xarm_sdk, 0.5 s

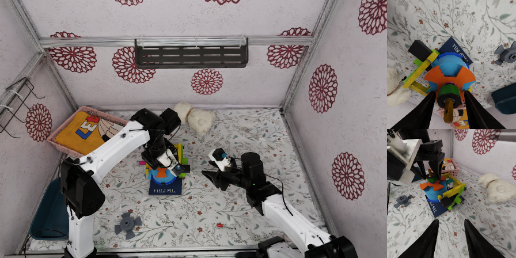R 280 -116 185, 53 76 -37, 82 -57 1, 44. L 313 62 183, 8 -1 -100, -71 70 -6, 52. Camera -136 -55 900, 65 -1 -76, -2 -100 0
right.set_servo_cartesian([280.1, -115.9, 185.1, 178.9, -68.3, 56.4])
right.set_gripper_position(430)
left.set_servo_cartesian([312.8, 61.7, 182.5, -176.4, 2.8, -134.4])
left.set_gripper_position(502)

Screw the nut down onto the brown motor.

right.set_servo_cartesian([280.3, -116.1, 185.2, 178.8, -68.3, 56.5])
right.set_gripper_position(435)
left.set_servo_cartesian([313.3, 61.5, 183.5, -176.5, -2.3, -72.3])
left.set_gripper_position(509)
